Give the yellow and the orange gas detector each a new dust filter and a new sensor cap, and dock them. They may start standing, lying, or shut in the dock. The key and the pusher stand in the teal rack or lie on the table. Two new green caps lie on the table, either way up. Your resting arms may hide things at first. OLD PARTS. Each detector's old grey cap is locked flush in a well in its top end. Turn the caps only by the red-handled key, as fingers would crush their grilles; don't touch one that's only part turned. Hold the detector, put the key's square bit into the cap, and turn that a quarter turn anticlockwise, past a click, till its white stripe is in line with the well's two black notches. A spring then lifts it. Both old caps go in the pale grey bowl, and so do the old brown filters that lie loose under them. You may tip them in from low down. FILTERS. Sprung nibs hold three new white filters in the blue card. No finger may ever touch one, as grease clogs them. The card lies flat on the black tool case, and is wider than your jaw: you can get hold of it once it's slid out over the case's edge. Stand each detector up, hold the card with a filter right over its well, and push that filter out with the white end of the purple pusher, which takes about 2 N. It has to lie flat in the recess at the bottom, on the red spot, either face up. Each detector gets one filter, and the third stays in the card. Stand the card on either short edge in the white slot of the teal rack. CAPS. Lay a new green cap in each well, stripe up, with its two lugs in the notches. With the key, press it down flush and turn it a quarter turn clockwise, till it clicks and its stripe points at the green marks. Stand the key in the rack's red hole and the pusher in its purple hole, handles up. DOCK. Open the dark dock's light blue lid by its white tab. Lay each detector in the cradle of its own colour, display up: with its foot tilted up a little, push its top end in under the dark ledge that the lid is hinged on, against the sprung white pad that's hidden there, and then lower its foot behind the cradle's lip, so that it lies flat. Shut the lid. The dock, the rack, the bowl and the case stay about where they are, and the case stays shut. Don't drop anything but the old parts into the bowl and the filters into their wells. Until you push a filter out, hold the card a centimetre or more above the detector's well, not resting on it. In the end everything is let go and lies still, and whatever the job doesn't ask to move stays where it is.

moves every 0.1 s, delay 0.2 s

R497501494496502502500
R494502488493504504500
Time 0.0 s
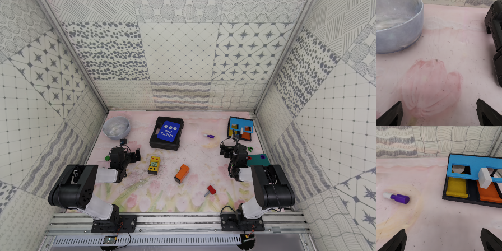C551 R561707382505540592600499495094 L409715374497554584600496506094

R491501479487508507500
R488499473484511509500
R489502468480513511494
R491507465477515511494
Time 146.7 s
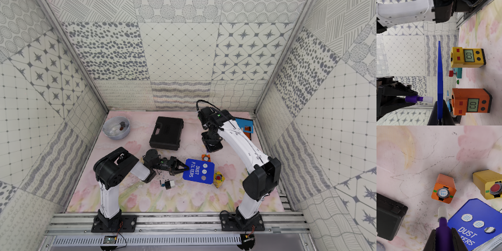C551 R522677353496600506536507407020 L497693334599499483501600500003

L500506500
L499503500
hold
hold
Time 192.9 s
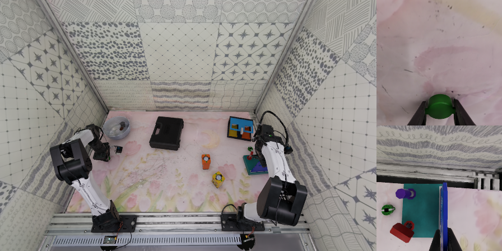C551 R600691343549587504509499400010 L373723363499600497512497401035

hold
R500499500500500500509 L499485501
R500499500500500500509 L499470501
R500499500500500500518 L499470502
R500499500501500500513 L499477503
R500499501501500500507 L501485499
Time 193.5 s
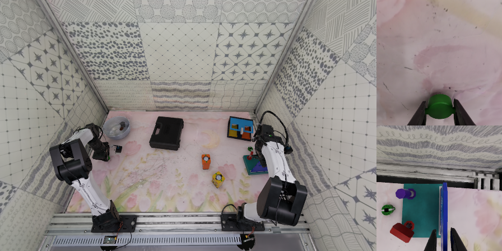C551 R600691343549587504509499400021 L373720363500600496512496401035

L500489500
L499490502
L499490503503500501490
R493488499 L499490504503500501490
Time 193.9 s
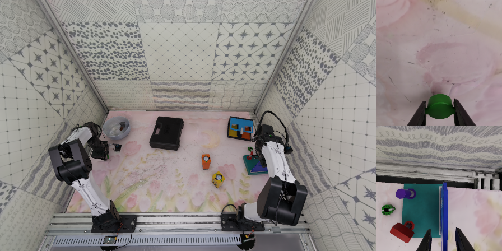C551 R600691343549587504509499400031 L373718362500600495512495401035

R487476499 L499492504
R486464502500499501500 L499495503
R488458502499498502500
R492458500497498503500
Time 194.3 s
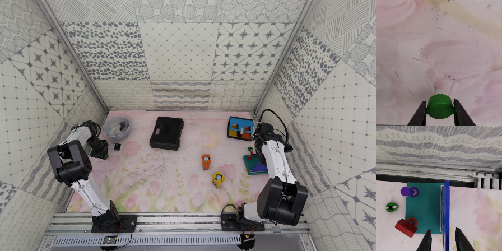C551 R598687344549587505510500401031 L373715363499600497512497401035

R495481507493493507505
R496504515490489510505
R497524521488485512506
R499531525489483513500
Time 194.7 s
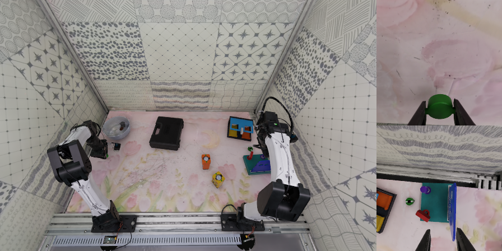C551 R597673349547588510514504401034 L373715363499600497512497401035

R500530528492483513506
R501528532495483513500
R501528535497482513505
R501529535497482513500
